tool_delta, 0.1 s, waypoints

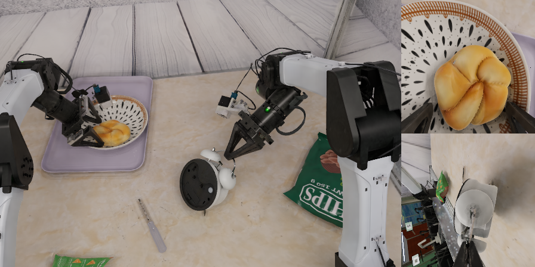R 65 589 453, -69 57 -44, 46 82 34, 4. L -280 675 598, 56 82 9, 27 -7 -96, 88. Camera 718, 0 75 66, 100 0 0

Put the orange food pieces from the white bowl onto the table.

R493586521487481496497 L492503505498497499501
